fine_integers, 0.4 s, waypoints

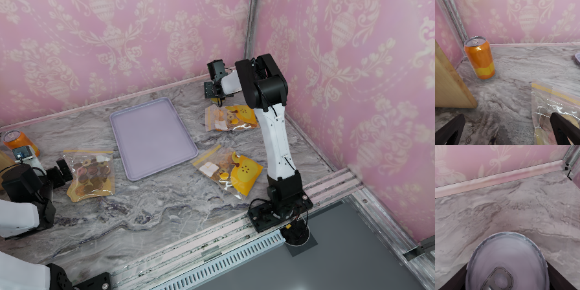R 574 -344 52, 73 -24 -64, -31 -95 1, 74. L 384 328 103, 94 14 -32, 12 -99 -7, 95. Camera -200 -9 712, 58 -25 -78, -40 -92 -1
57389,-34378,5198,26907,-4167,12639,7416,38377,32777,10310,-24553,-811,-17449,9499

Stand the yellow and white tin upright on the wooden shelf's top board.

56672,-33520,9198,26890,-4130,12676,5962,37180,30026,14310,-24464,-838,-17561,9499
